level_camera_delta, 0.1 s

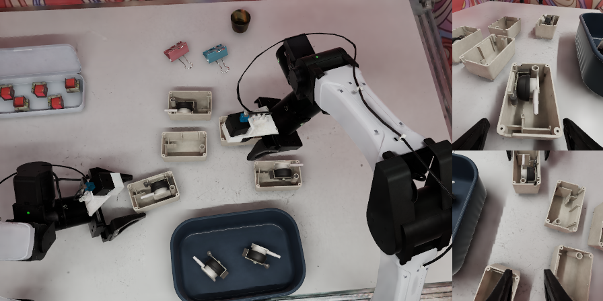R 63 778 325, -57 79 -21, -35 0 94, 33. L -165 846 242, 86 38 34, 37 -1 -93, 77. Camera 878, 2 93 38, 100 -2 0

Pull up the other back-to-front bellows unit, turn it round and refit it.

R500500500500500500501 L502490498510506485501
